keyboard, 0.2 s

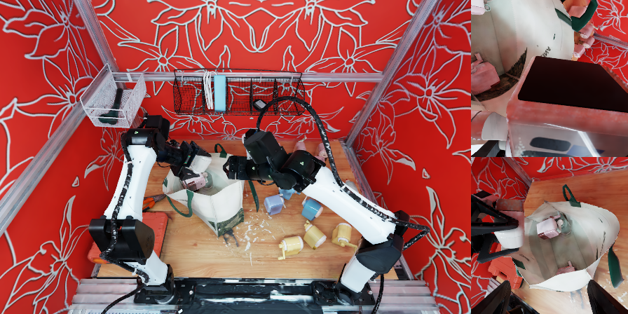R 7 544 424, -54 65 53, 84 45 29, 78. L -112 577 464, 72 66 22, 50 -71 50, 77. Camera 880, 0 76 65, 100 0 0

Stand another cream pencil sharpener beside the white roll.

R> a11 r8 s2 i1 e1 j1 L> d9 f2 w2 k6 q4 l4 x41
